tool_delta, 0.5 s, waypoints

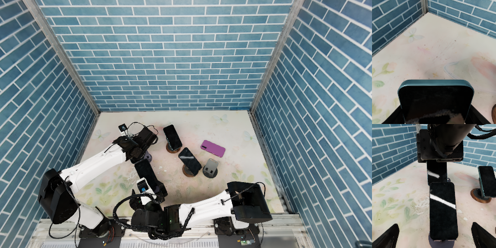R -177 695 243, -47 27 84, 87 -2 50, 93. L -286 692 454, -48 62 62, 80 3 60, 71. Camera 884, 0 76 65, 100 1 0

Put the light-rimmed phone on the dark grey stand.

R500500500500500500501 L502553548496477499490
